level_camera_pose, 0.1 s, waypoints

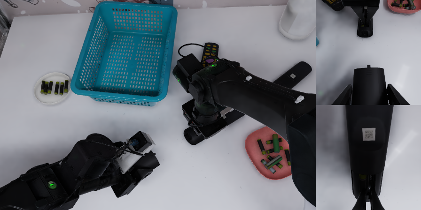R 91 689 294, -1 100 1, 53 1 -85, 5. L -61 646 190, 63 67 39, 54 -1 -84, 50. Camera 724, -3 88 47, 100 3 0
R523672324499600501553501415005 L485662298563567539554499416050

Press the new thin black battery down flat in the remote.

R523672324499600498553499415004 L485662298562568539554499416048
